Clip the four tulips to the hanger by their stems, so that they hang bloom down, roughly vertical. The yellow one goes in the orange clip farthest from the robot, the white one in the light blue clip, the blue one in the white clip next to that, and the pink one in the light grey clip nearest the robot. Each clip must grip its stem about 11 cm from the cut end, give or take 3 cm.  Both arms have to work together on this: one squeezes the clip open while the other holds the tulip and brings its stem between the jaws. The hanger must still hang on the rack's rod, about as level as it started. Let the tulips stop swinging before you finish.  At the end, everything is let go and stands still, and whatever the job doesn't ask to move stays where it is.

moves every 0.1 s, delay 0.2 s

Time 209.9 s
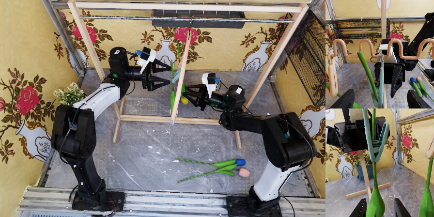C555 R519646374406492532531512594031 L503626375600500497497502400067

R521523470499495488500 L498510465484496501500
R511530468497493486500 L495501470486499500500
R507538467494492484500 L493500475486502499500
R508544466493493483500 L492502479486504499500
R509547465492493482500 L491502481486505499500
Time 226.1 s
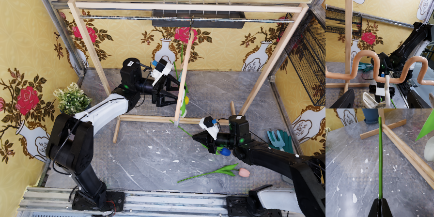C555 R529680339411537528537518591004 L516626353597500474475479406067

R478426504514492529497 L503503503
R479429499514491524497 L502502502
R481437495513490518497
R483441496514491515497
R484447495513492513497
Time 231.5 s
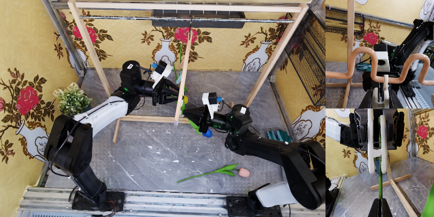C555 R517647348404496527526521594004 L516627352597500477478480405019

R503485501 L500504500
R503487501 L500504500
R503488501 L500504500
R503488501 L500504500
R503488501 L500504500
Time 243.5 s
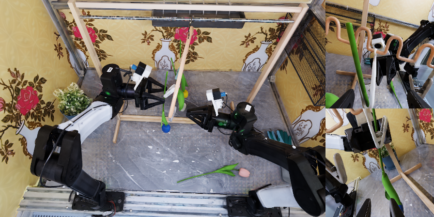C555 R522647346403500524521546586025 L499629353600501491491478403067

R503532475507489485500 L495496472514499500500
R505538474507488484500 L496499474512499500500
R506534475506489485500 L497500477510499500500
R507533473507488485500 L498499486508499500500
R508533472508487485500 L499498495505499500500
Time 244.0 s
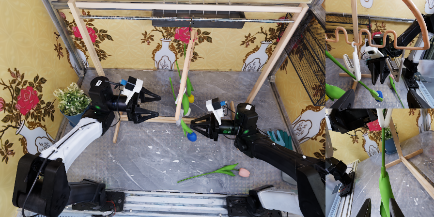C555 R525659337402517513518537591024 L495628339600500493493494400067

R507526476509488487500 L500499500503499500500
R509526474509487486500
R511528473509486485500
R510523478508488487500
R514527477507487485500
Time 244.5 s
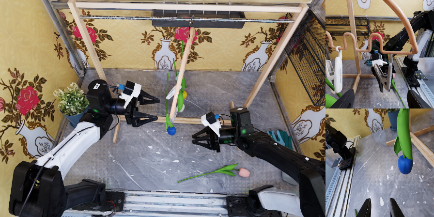C555 R527670329406533502513531594024 L494628338600500494494497400067

R517530475506485483500
R514523480505488486500
R517523478505486485500 L500499498
R521525476506484484500 L500499498
R526527475505482482500
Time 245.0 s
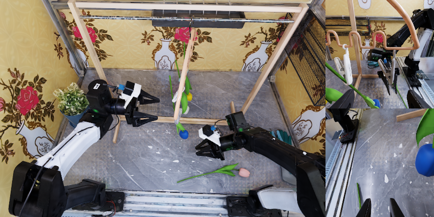C555 R532681321414550491504523597024 L494628338600500495495498400067

R527526475504482482500
R523519479503485486500
R521515482502486488500
R519511485502488490500
R517510487501489491500
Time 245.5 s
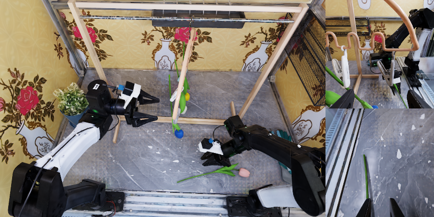C555 R540691313429567479489519598024 L494628338600500495495499400067

R515507488500491492500
R511504490499493494500
R509502491499494495500
R509501491498495496500
R509502491498495495500
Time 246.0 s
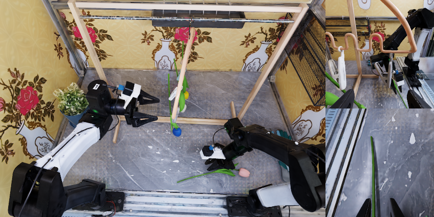C555 R544695310437573475482518597024 L494628338600500495495499400067

R510502490498494495500
R510503490498494495500
R508501491497495496500
R506499492497497497500
R504497492496498498500
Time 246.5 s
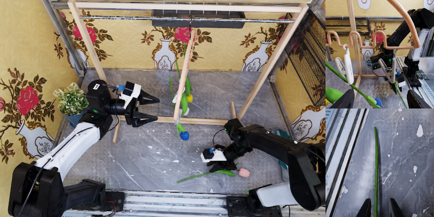C555 R546697309442577473477517596024 L494628338600500494494499400067

R503496493496498499500
R503496493496499499500
R502496493496499499500
R502496495497499500500
R501497497
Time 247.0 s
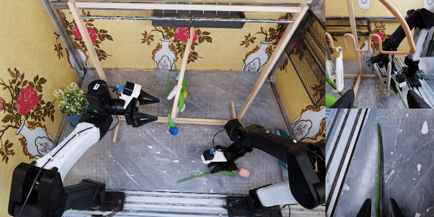C555 R547698308443577471476518595024 L494628338600500494494499400067

R501498498
hold
hold
hold
hold
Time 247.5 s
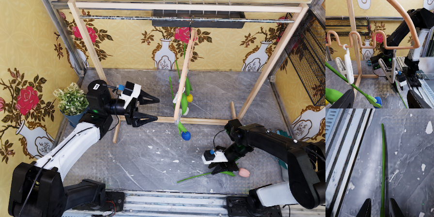C555 R548697307444577469475520595024 L494628338600500494494499400067

hold
hold
hold
hold
hold
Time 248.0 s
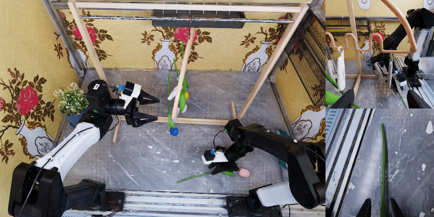C555 R548697307444577469475521595024 L494628338600500494494499400067

hold
hold
hold
hold
hold
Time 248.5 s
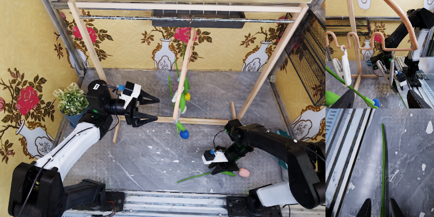C555 R548697307444577469475521595024 L494628338600500494494499400067

hold
hold
hold
hold
hold
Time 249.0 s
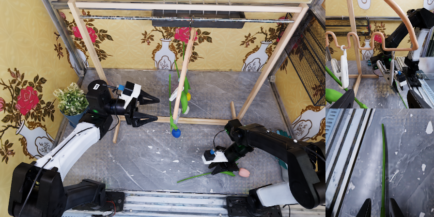C555 R548697307444577469475521595024 L494628338600500494494499400067

hold
hold
hold
hold
hold
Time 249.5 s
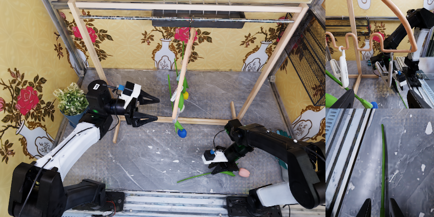C555 R548697307444576469475520595024 L494628338600500494494499400067

hold
hold
hold
hold
hold
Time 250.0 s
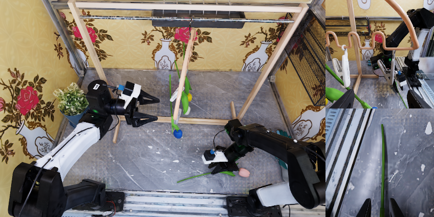C555 R548697307444576469475520595024 L494628338600500494494499400067

hold
hold
hold
hold
hold
